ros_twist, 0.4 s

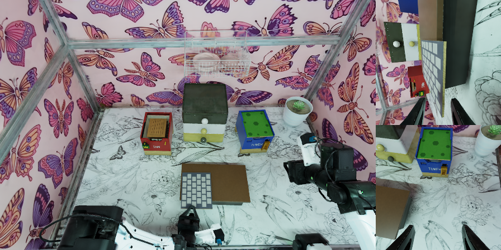R 237 -282 254, 70 10 -70, 13 -99 0, 60. L 132 63 104, 91 -18 -37, -37 1 -93, 32. Camera -123 71 906, 64 0 -77, -1 -100 -1

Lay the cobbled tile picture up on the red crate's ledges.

right_twist: {linear: {x: 0.000, y: 0.000, z: 0.000}, angular: {x: 0.00, y: 0.00, z: 0.00}}
right_gripper: {position: 0.060}
left_twist: {linear: {x: -0.005, y: 0.000, z: -0.016}, angular: {x: 0.08, y: -0.02, z: -0.03}}
left_gripper: {position: 0.032}
